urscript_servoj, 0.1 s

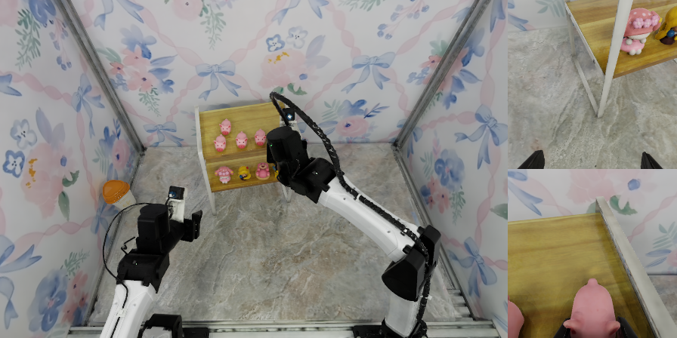R joints 43 109 112 -28 41 18, 465 -18 348, 94 0 -34, 0 -100 0, 30. L joints -4 48 41 -24 7 4, 301 261 216, 83 -19 -53, -22 -97 0, 69. Camera -79 63 907, 61 1 -79, -1 -100 -2
servoj([0.7581, 1.9079, 1.9540, -0.4930, 0.7110, 0.3071]) # right
rq_move(172) # right
servoj([-0.0669, 0.8449, 0.7126, -0.4116, 0.1253, 0.0762]) # left
rq_move(62) # left

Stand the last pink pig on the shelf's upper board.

servoj([0.7625, 1.9103, 1.9607, -0.5004, 0.7143, 0.3097]) # right
rq_move(142) # right
rq_move(61) # left
